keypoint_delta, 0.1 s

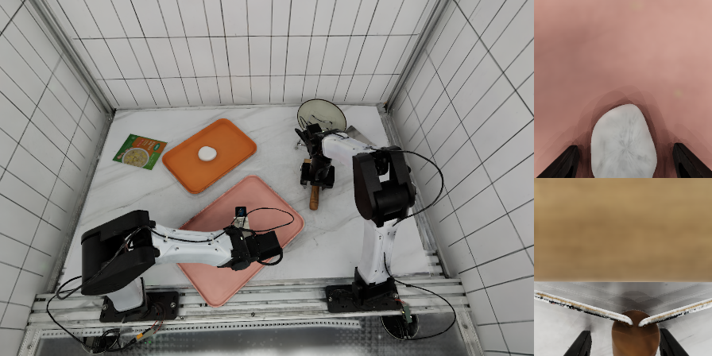R 171 828 467, 1 100 -1, 99 -1 -14, 56. L -61 830 267, -3 88 47, 100 0 6, 76. Camera 847, 1 86 52, 100 -1 0

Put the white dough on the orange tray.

R500500500504500499496500501 L499501500459502496538501501
